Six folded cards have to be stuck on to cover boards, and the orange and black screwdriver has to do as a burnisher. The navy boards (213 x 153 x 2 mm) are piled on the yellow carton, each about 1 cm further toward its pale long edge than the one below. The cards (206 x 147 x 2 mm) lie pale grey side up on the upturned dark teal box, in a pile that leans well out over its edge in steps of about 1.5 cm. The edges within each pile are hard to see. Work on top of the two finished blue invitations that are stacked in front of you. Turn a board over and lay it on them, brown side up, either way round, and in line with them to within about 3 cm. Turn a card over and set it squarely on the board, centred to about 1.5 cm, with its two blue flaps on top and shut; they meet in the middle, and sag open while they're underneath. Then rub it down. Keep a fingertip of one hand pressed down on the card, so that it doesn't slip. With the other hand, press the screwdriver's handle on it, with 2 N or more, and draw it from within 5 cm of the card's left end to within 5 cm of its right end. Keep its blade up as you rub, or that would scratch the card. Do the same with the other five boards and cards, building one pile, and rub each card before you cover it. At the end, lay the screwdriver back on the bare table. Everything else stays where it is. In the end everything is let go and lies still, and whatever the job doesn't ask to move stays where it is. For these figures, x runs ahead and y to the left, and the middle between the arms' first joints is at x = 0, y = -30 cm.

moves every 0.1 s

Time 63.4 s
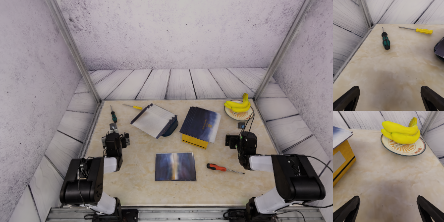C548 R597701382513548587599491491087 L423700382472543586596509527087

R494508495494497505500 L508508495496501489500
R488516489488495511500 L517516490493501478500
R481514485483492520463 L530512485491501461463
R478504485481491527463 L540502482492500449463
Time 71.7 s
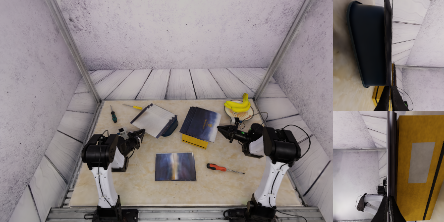C548 R569694389411501547500600497002 L464698389556510582504401510002

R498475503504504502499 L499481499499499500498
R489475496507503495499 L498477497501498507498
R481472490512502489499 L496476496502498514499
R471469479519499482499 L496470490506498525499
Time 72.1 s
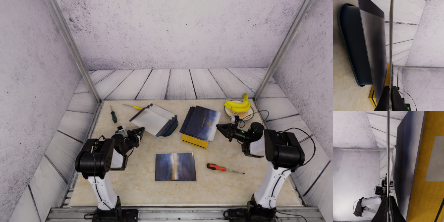C548 R565687386412502548504600504002 L463691388554513583510401509001

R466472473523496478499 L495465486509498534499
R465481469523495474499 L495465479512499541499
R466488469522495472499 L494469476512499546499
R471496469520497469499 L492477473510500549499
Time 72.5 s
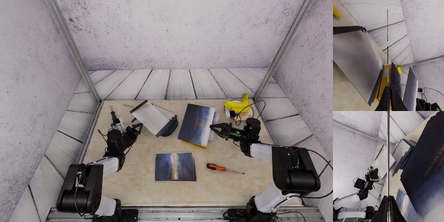C548 R553675377411511544526592531002 L463675382548517586543410493000

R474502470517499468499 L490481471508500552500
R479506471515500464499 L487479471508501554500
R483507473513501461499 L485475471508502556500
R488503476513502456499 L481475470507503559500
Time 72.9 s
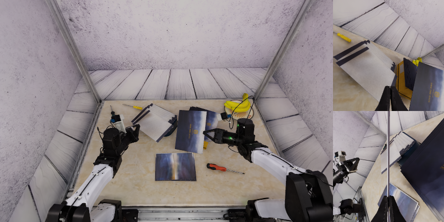C548 R544673366416532544552572547002 L461665373538527588580442483000

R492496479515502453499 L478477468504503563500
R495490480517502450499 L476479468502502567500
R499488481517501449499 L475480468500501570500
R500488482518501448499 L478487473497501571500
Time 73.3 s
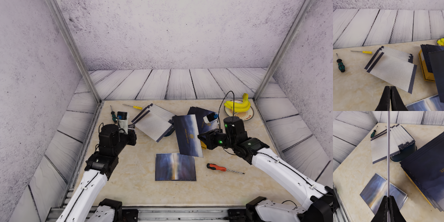C548 R536666358434557550573532560002 L457655365522539590597499477000

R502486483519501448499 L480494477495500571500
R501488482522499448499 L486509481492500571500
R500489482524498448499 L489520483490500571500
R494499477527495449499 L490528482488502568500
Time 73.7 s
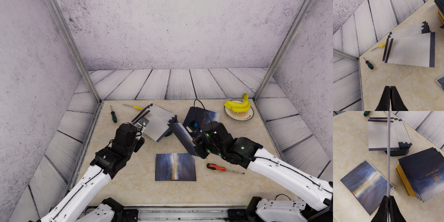C548 R529661349456569557571489569002 L459658361502551586581550469000

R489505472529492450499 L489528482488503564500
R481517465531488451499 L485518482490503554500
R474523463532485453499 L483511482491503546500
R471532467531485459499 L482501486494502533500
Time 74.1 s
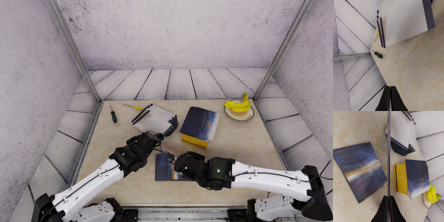C548 R515670331478568570531437571002 L460671355477557579535580452000

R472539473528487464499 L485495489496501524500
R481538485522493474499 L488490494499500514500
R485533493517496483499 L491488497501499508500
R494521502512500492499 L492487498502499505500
